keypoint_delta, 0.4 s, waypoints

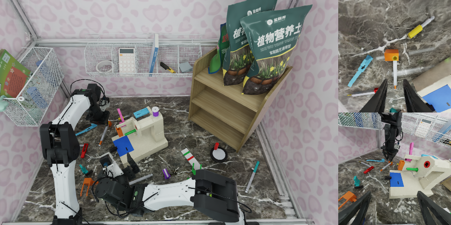R -212 704 339, -35 27 90, 90 -19 40, 94. L -350 804 599, 3 99 14, 98 0 -19, 30. Camera 879, -1 77 64, 100 1 0

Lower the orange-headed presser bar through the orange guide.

R500500500500500500500500500 L500527504506499509497498510
